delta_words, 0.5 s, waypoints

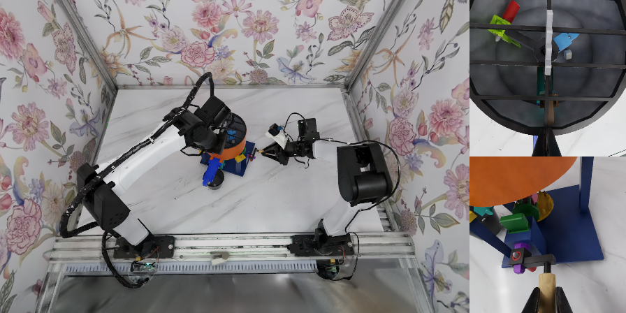R 122 826 495, -83 52 20, 35 22 91, 14. L -63 693 441, 17 92 36, 94 -4 -33, 0. Camera 903, 0 87 50, 100 0 0

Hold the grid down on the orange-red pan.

R left 1 down 8 near 2 tipnear 1 ccw 1 tipleft 2 close 14 L left 1 down 30 near 1 tipnear 4 tipleft 3
